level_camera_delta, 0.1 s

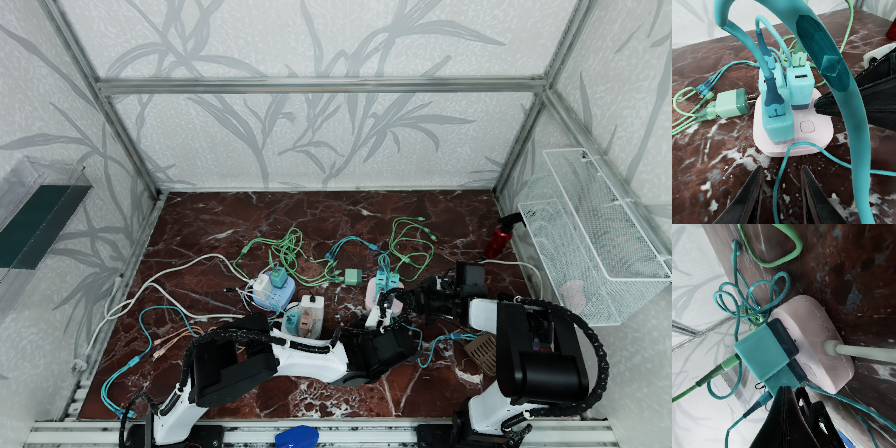R 153 820 442, -79 46 40, 18 80 -58, 1. L 92 840 395, 19 51 84, 95 11 -28, 34. Camera 889, -1 77 64, 100 1 0

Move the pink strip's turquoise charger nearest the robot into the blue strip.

R500500500500500500502 L510475509505497489499
